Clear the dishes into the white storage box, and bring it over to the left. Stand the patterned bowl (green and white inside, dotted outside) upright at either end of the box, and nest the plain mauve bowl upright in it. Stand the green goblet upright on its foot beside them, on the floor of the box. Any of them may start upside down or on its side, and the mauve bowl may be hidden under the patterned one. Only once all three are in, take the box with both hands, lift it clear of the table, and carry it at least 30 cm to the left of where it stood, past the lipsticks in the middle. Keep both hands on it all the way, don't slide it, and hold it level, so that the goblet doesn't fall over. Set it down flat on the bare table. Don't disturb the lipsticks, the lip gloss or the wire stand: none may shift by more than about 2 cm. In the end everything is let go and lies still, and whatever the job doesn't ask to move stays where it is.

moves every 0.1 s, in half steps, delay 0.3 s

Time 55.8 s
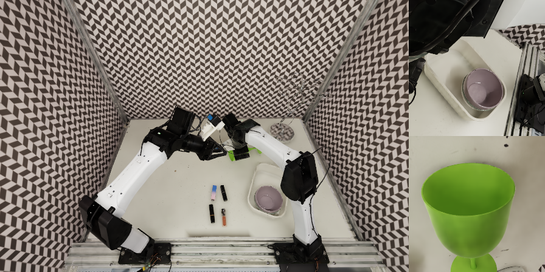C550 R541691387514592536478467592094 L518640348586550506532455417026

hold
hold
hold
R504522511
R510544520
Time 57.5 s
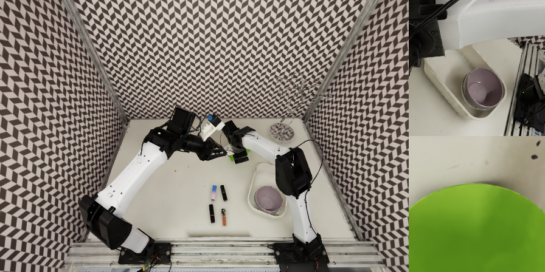C550 R543707393516592537476467591094 L518640348586550506532455417026

R508538509
R507530508
R506522505
R503518502
R504516501
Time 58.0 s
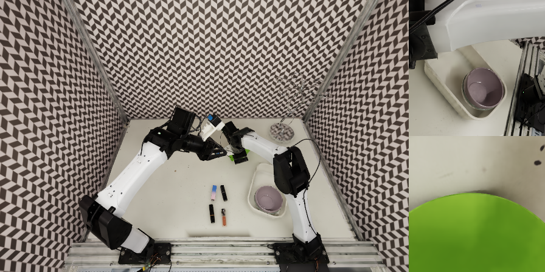C550 R544710394516592537476468591094 L518640348586550506532455417026

R504518501
R504518501
R506516499
R504514498
R500508497
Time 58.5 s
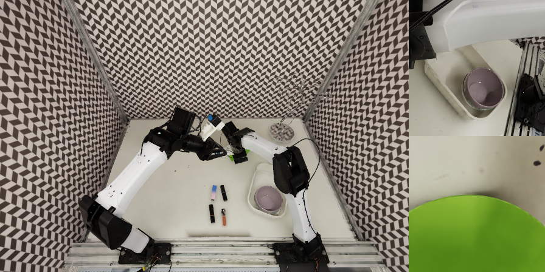C550 R544711395516591537476467591094 L518640348586550506532455417026

hold
hold
hold
hold
R500500500500498500460
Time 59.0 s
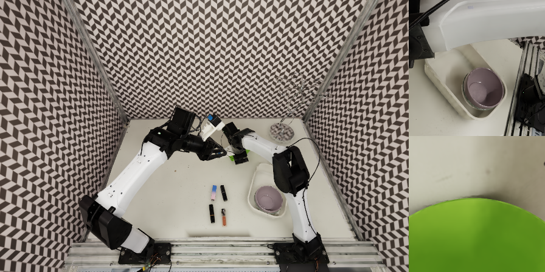C550 R545713395515592536477468592094 L518640348586550506532455417026

R500500500500498500460
R501500498500498500460
R500498500500500500460
R500498500500500500460
R501498498
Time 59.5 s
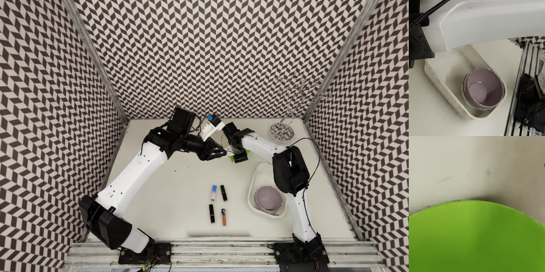C550 R545713395515592536476468592079 L518640348586550506532455417026

R500498500
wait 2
R500484500
R501468498
R501438498
R500406500
R506376495504504511490
R518362483506506519490
R537354460506512529490
R548344449509516542490
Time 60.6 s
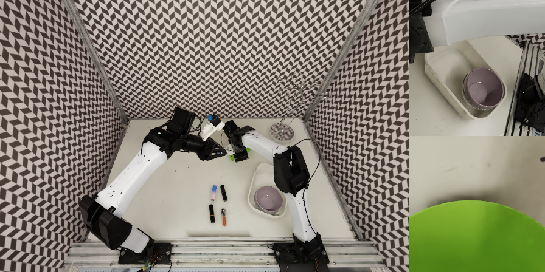C550 R544706395515593535476469592079 L518640348586550506532455417026

R552356441510518547490
R547376438507518550490
R537400440506516552490
R530414443505516554490
R528424446506516555490
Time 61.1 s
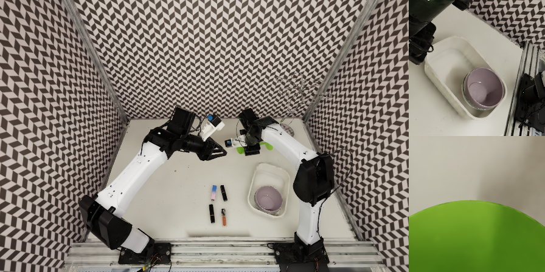C550 R554683386498593536491464593079 L518640348586550506532455417026

R523422452510516557490
R520426457512514557490
R516428462514514558490
R514436465514514558490
R512440467514514558490
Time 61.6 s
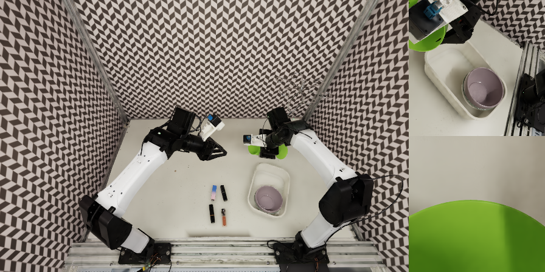C550 R564673374475590537514466593079 L518640348586550506532455417026

R510444467514512558490
R507446470516512559490
R506448472517512558490
R505448476517512558490
R503450480517512558490
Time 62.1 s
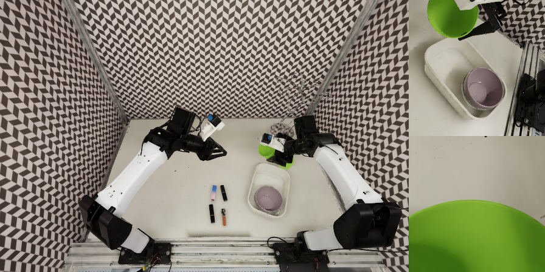C550 R572670366455578543537472589079 L518640348586550506532455417026

R500450483519510554490
R494452488518506543490
R493450492518504539490
R494450495518504536490
R499456492517506538490
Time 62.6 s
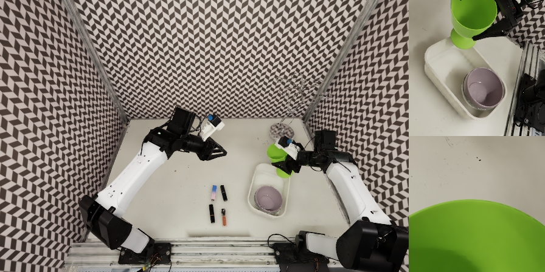C550 R576669360440561552555484582079 L518640348586550506532455417026

R500456490517508540490
R502454491516508545490
R498452496517506538490
R496450499516504535490
R494448501518504533490
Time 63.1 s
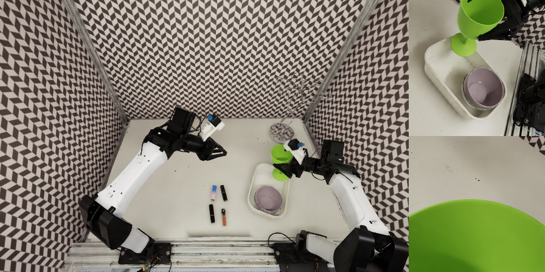C550 R577668358433546559564495577079 L518640348586550506532455417026

R496452499516504525490
R496454502515500516490
R495454504516498509490
R496460502514498505490
R497466500512498504490
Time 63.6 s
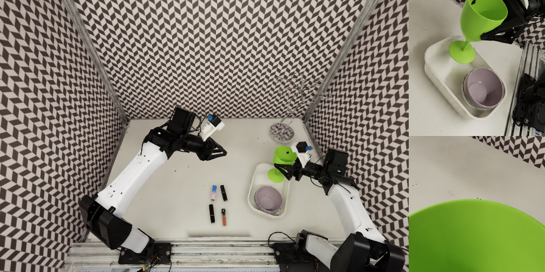C550 R577667357430532563568505573079 L518640348586550506532455417026

R496470499512498501490
R498474499510498500490
R498482499507498500490
R500490500
R500494503
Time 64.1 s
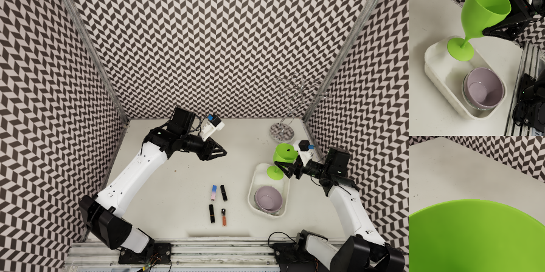C550 R577663358429528564568503573079 L518640348586550506532455417026

hold
hold
hold
R502504501502500497490
R500512503
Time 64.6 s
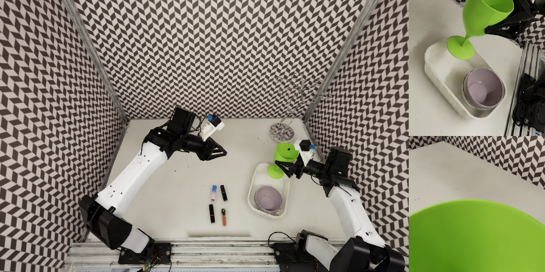C550 R577662358428527564567502574079 L518640348586550506532455417026

R499524502504500495490
R499538502
R499552502
R500554503
R502554504502502497490
R502554504
R500558503505502496490
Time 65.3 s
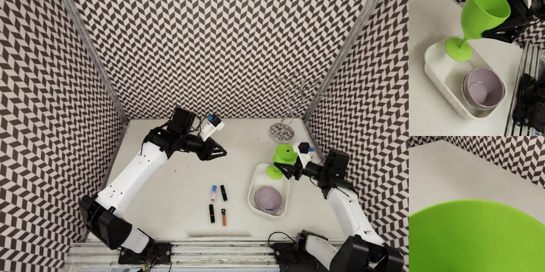C550 R577667357428526565567501574079 L518640348586550506532455417026

R500560503506502495490
R500566500506502495490
R500562500504502495490
R500556500
R501546498501502496490
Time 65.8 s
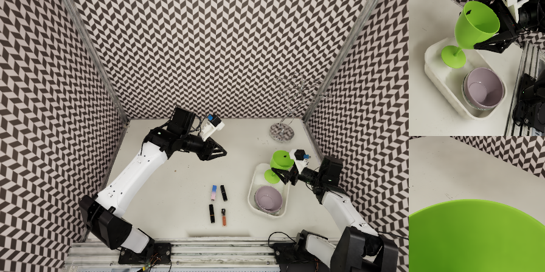C550 R577677357429525565567499574079 L518640348586550506532455417026

R500540497500502497490
R499536494497502498490
R499536494494502498490
R499534494493502500490
R498536493493502500490
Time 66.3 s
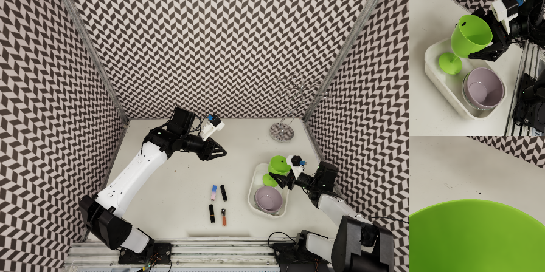C550 R576684356429525565567499574079 L518640348586550506532455417026

R497538490492502501490
R497536490493502500490
R499528494493502500490
R498522496494502498490
R500520497
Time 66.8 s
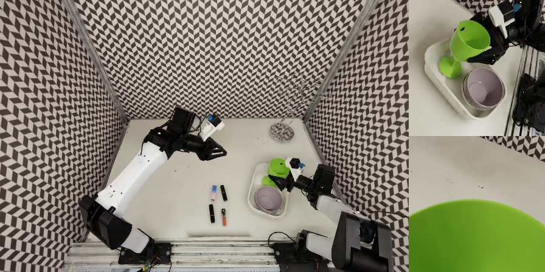C550 R576688355428526565567501574079 L518640348586550506532455417026

R500518497
R500518497494502498490
R500518497494502498490
R500518497494502498490
R500518497
R500516497
R500516497
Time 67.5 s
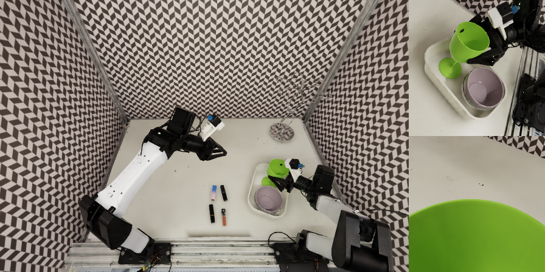C550 R576688355429526565567501574079 L518640348586550506532455417026

R501516496
R499516494
R500506497497500500490
R498498499499500502490
R498498499499500502516
R500498500499500502516
R500498500499500502515
R500494500
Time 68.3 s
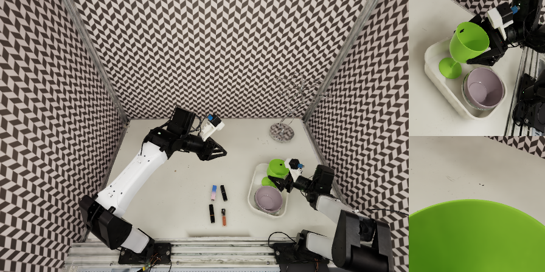C550 R576688355428526565567501574079 L518640348586550506532455417026

R500490500
R500488500
R500478500502502501500 L504506501499498502500
R501468498499506502500 L507510500499496504500
R504448498494514501500 L515524504496492509500
R507436500489522502500 L525536504493488512500
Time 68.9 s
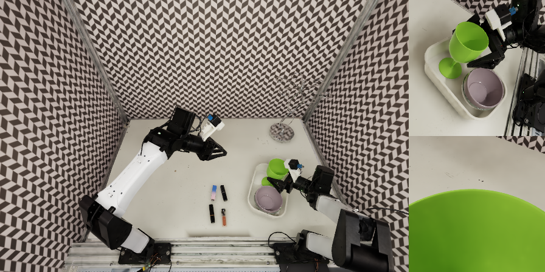C550 R576690355429528565568502573093 L518640348586550506532455417026

R510426503485528504500 L534550505492484517500
R512428504481532506500 L537560510491480518500
R517440500476536509500 L538560513493476520500
R520448497473538510500 L537558518494474518500
R527462490470540510500 L536556519494474518500
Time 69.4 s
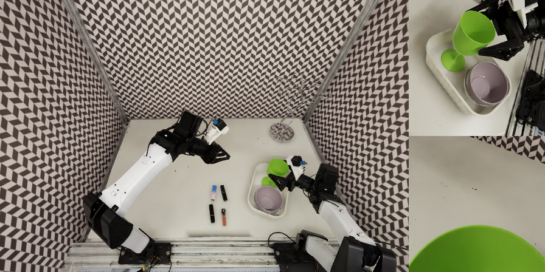C550 R577678354437530571575503566093 L523648346581558507540455420026

R532472484468540509500 L537554520494474518500
R539492474462540507496 L537556520494472518500
R542504467458538506500 L537554518496472519500
R546512462456538505495 L537550518497472518500
R548514459456538505500 L537548520497474518500
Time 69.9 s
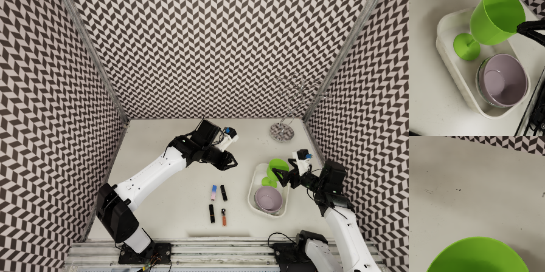C550 R580672352451540577587515547092 L530661347571570512555456429026

R550514457458538503500 L539544522498474516500
R548512456458536503500 L540538523498474516500
R546512455458536503494 L541534518496474515500
R546512455456534502494 L540536517496474515500
R540518457456534502488 L536542515495472516500
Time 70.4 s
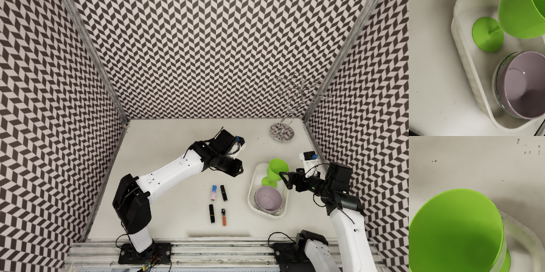C550 R588676344466560572594526522088 L537675347558580515569462438026

R534526461455532504491 L533546512496472519500
R521538466456534505481 L534548511494474521500
R515540474460534503485 L532546511494474521500
R512524484473528500492 L518528509496480515500
R507524490478526499483 L512526507496480515500
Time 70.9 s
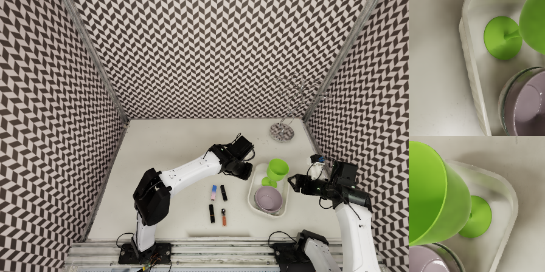C550 R594681337477579557595531496067 L546685348547587518579468448026

R508524493480526497483 L508522506498482513500
R504530495480526497491 L515522506498484513500
R506528495481524498500 L510522503497486510500
R506524495487522498487 L506518502497488510500
R508518499491520496487 L503510502498490509500
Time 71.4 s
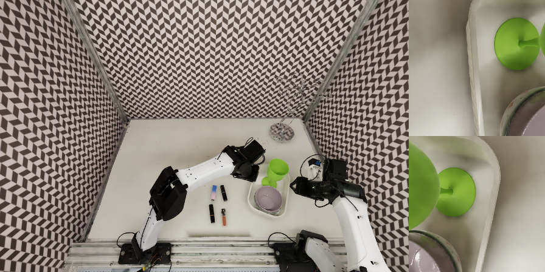C550 R594688334483588544594528479043 L551692349538591518586473457026

R506518499492516497493 L505506504500490507500
R506516502492516497500 L505506504501492506500
R505516504494516495500 L504508501500492507500
R504512505496514495500 L503510502500492507500
R506506505498512496500 L503506502501494506500
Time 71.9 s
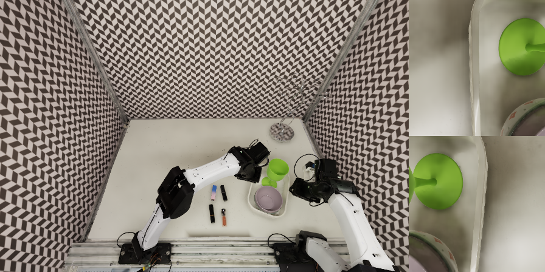C550 R593693333487592536591525468031 L552695349534592518589475461026

R510500507502510497500 L499502502501496506500
R508498509502506497500 L499498502502496504500
R507496508504504498500 L499498502502496504500
R507496508504504498500 L499500502502496504500
R505496506
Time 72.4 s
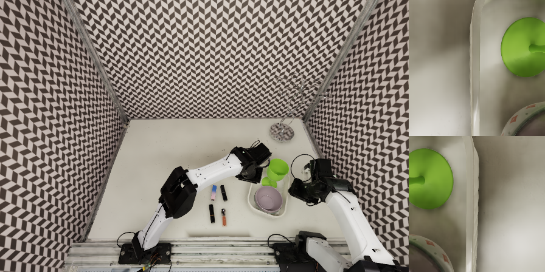C550 R593695332490594533590523464031 L553696349532593517590476463026

R504496505
R502498504
hold
hold
hold
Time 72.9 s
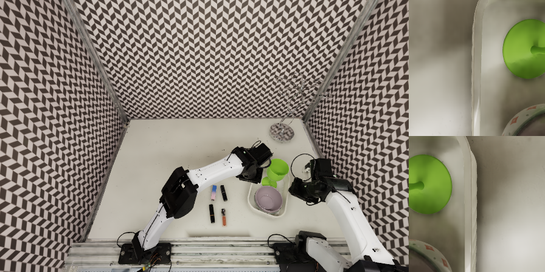C550 R594695333491593534590522463031 L553696349530593519591478464026

hold
R493518510 L508520509501504498500
R487534518 L515536514
R487534518 L515538514
R493534520 L515538514
R496526522 L513530512
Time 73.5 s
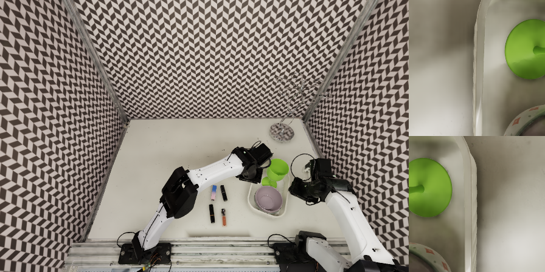C550 R593697334491593535590522463031 L553698350530594519591478464026

R497528520 L512528514502504497500
R497526518 L509528512
R498518513 L506524509
R498516513 L507522508
R496516512 L507520508
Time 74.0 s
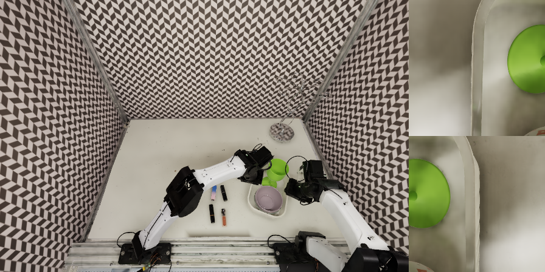C550 R592703336491594534590522462031 L556704351530593519591478464026

R496518509 L508522509
R496520509 L507522510
R497514508 L507514510
R498510506 L507504510
R498506503 L507496510502504497500
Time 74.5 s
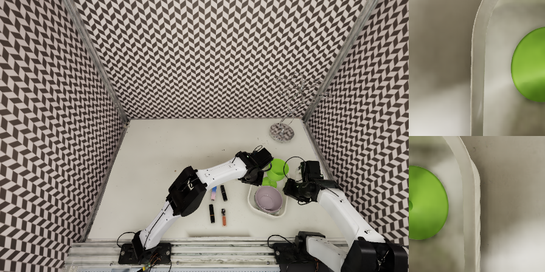C550 R592706338491593535590523462031 L557708352529594518591479464026

R497504500 L506496509502504497500
R498506499 L507496508
R497506498 L501500506
R497506498 L502500504
R498504499
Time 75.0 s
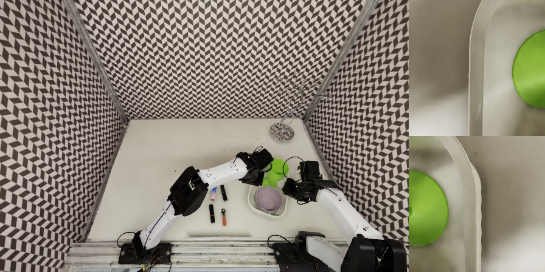C550 R592707339491593536590523462031 L557709352530594519590479463026

hold
hold
hold
hold
hold
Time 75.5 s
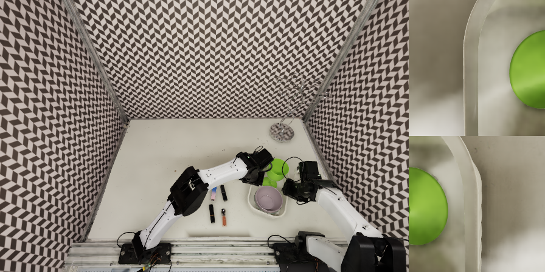C550 R592708339491593535590522463031 L558709352530593519590479461026

R500498500500500500470 L497502500498500499474
R500498500500500500470 L497502500498500499474
R500498500500500500489 L498502499500500500491
R497498500502500501495 L500502497500500500495
R497498500502500501495 L500502497498500499495
R497498500502500501495 L500500497500500500495
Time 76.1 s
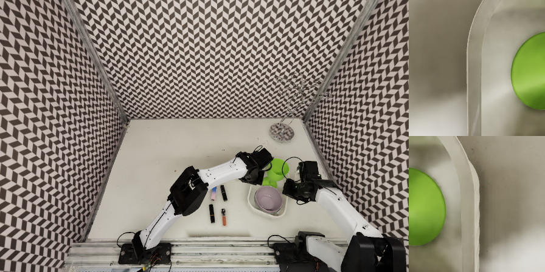C550 R592708339492594535590522462006 L558709353531593519590479461006

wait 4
R499486502 L500490497
R499474502 L498478499
R499450502 L500452497
R499426502 L498428499
R492410507 L493410500
R487408510 L486408502
R467424508 L467424498
R449434504 L448432496
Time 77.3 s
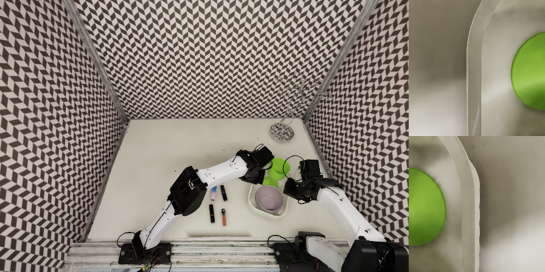C550 R592701338493594534590521461006 L558703353531593518589477460006

R425446506504498505495 L425442496
R413454510505498506495 L413448500
R436462512506500505495 L438456503505498496495
R436468515506502505495 L440462510506498495495
R432472517508504503495 L436466512508500493495
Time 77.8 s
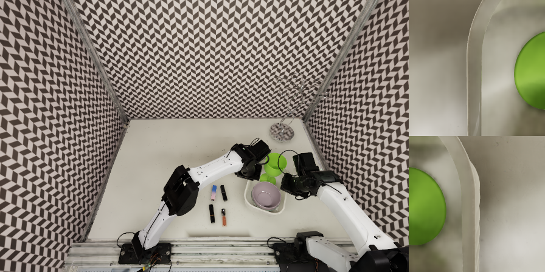C550 R583694337494595531591518463006 L548696351529594516590479462006

R437472518508502503495 L440466510506500495495
R429470522509504504495 L432460514509498494495
R425468524512504504495 L430460517510500493495
R433470522509504504495 L438462513509498494495
R430470523511504506495 L432460514509498494495
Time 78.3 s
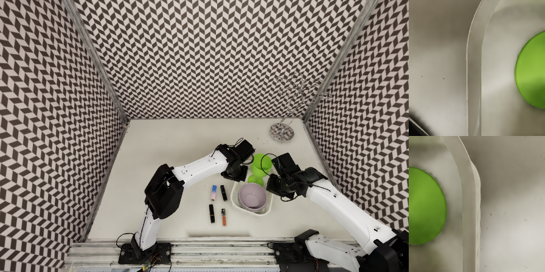C550 R570694336494595530591518463006 L536696350529595514590478462006

R426470522510504503495 L430460517510500493495
R434472521509504504495 L438462513509500494495
R429472522509504504495 L430460513509500494495
R426472519510504503495 L429462514509500494495
R435474516508504503495 L437466510508500496495
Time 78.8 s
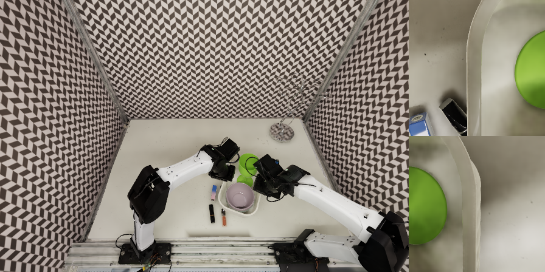C550 R556693336493595531591518463006 L521696350529595514590478462006

R430474517508504503495 L430464510508498496495
R427476518507504500495 L427466510509500494495
R436476515507502500495 L437468508508498496495
R431476516506504502495 L432466507508500496495
R430476513507504500495 L431468508508500496495
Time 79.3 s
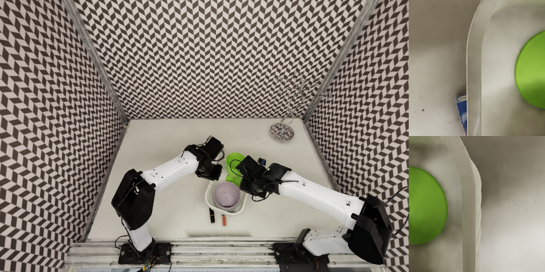C550 R543693337493595532591519463006 L508695351530594515590478462006

R438478513507504500495 L441470506506500495495
R432480514506504502495 L434470505508500496495
R429480512506504502495 L429470504506500495495
R439480512504504501495 L440470503506500495495
R433480512506504502495 L435470504506500495495
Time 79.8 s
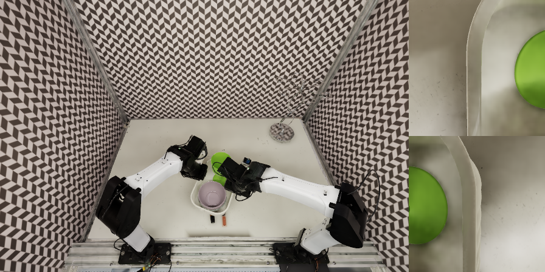C550 R529693338493594533591519464006 L495695352529594516590478462006

R431480508506504499495 L433470502506500495495
R441482508506504499495 L442472501506500495495
R434484508 L436472499505500496495
R432484507504504498495 L433472500505502496495
R441484508 L444474501506500495495
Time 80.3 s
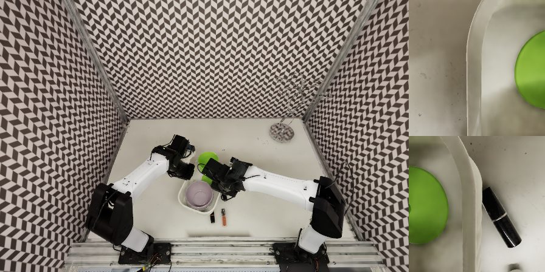C550 R514692338492594533591520464006 L480695352530594516590478462006

R435486506 L437474498505500496495
R435486504504504498495 L435474496504502495495
R445486506504504498495 L447474498505502496495
R444492505504504498495 L445480496505502496495
R445496504504504498495 L449486494505502494495
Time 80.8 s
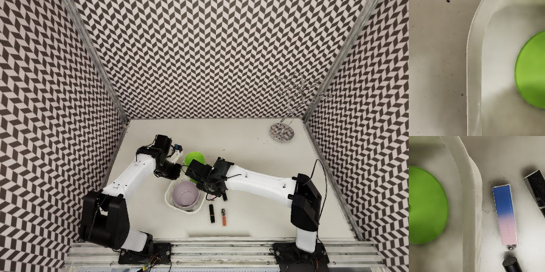C550 R501692339492594533591520464006 L466694353530594516590478462006

R445506504504504498495 L448496496505502494495
R451516506504504498495 L454504495505502496495
R471528506504506498495 L475516496505502494495
R486538509505506496495 L489526502505502494495
R496528512505506496495 L501514506506502495495
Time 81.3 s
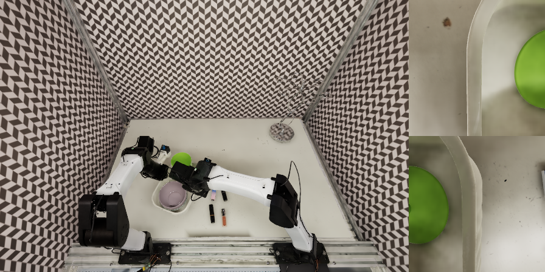C550 R488695338492594533591521465006 L454697352530594516590478463006

R501530516506506499495 L504516511506502495495
R501532518506506499495 L504514511507502498495
R501534516506506499495 L504518511505502496495
R501528516506506499495 L504512508505502496495
R501524516506506499495 L504508508505502496495
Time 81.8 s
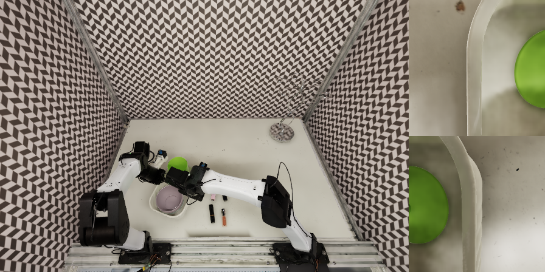C550 R486701337493594533591520465006 L452704351531594516590477463006

R501522516504504498495 L504506508505502496495
R502522517506504499495 L504506508
R502522517506504499495 L504506508
R502522517506504499495 L504506508
R504520515504504498495 L505504506
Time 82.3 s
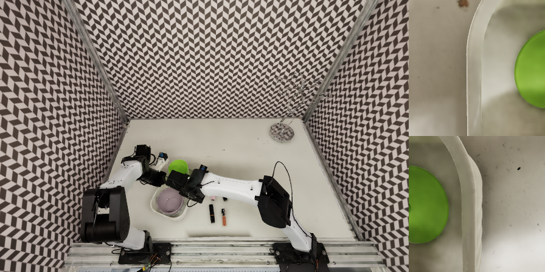C550 R486706337493594533591520464006 L452708351531594517590477463006

R502518514 L505504506
R505516514 L505504504
R503516512 L505504504
R503516512 L505504504
R503516512 L505504504
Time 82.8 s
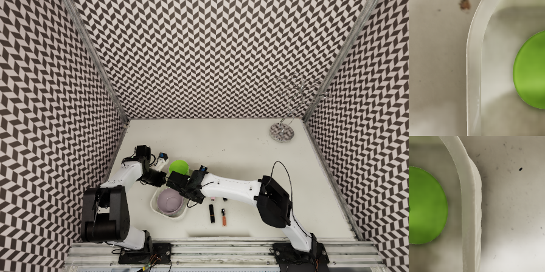C550 R486707338492594534591521464006 L452709352531593518590477462006

R503516512 L505504504
R503514510 L505504504
R501514508 L505504504
R501514508 L505504504
R502514507 L506504502
R500504503501500498495 L502502501
R500496500500500500495 L500500500500500500495
R501496498500500500520 L501500498500500500520
R501496498500500500520 L501500498500500500520
R501496498500500500516 L501500498498500499516
R507496498
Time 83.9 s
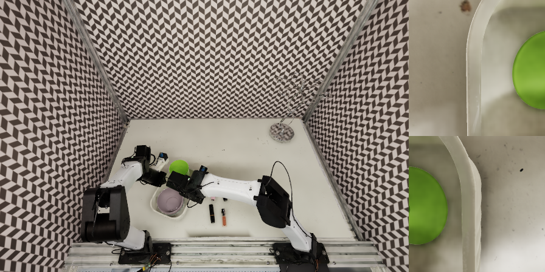C550 R486707338492594534591521463009 L452709352531593518590478462009

R511498496496498495500
R512498494496498495500 L501496498
R510488493496498495500 L500486497
R509476492 L498474496
R507448488 L492448497
